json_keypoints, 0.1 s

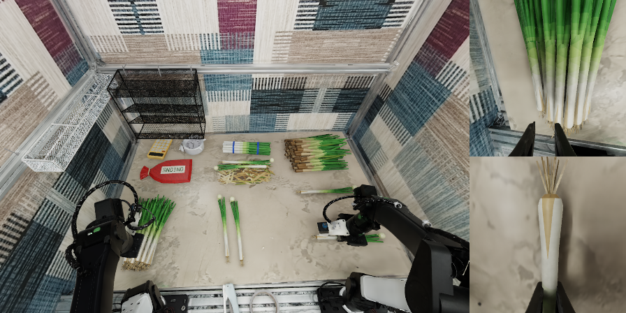R 184 -329 29, 0 14 -99, 100 -7 -1, 13. L 162 394 109, 19 25 -95, -12 -95 -28, 21. Camera -45 51 798, 63 -1 -78, -4 -100 -1
{"right": {"points": [185.0, -346.0, 148.0, 168.1, -328.1, 29.4, 200.8, -330.4, 28.9]}, "left": {"points": [139.7, 363.5, 223.0, 159.6, 374.2, 103.4, 164.7, 413.3, 114.7]}}

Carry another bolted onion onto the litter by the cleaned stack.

{"right": {"points": [203.7, -319.8, 205.5, 195.7, -303.6, 85.9, 225.9, -305.7, 87.5]}, "left": {"points": [139.8, 363.6, 223.0, 159.5, 373.8, 103.2, 164.7, 413.7, 114.8]}}
